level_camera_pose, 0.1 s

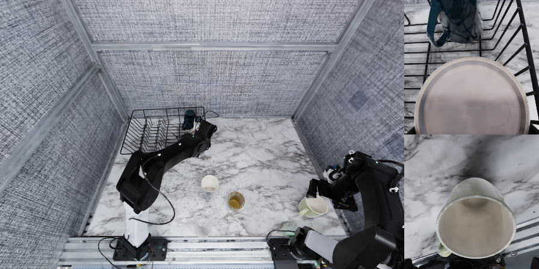R 464 647 206, -1 100 -1, 92 0 -40, 95. L -31 659 522, -12 67 73, 99 10 8, 82. Camera 795, 0 77 64, 100 0 0
R616662301499600499592500460095 L492665381488567573599510508082

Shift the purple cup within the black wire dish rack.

L497660379496566575600502503050
